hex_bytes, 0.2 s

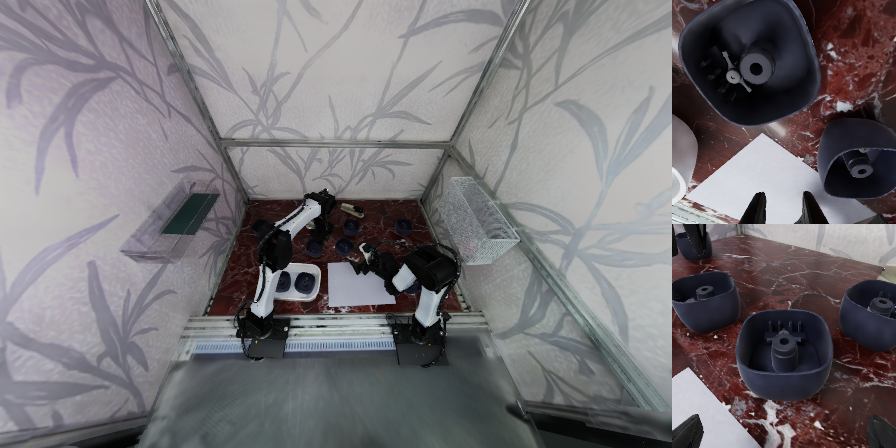R 120 804 457, -65 30 69, 73 0 69, 93. L -40 744 497, 10 99 -10, 67 1 74, 23. Camera 867, 2 78 63, 100 -2 0

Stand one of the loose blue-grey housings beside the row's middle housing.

7F681185D7D27D98120007F98008008087F67FEC31
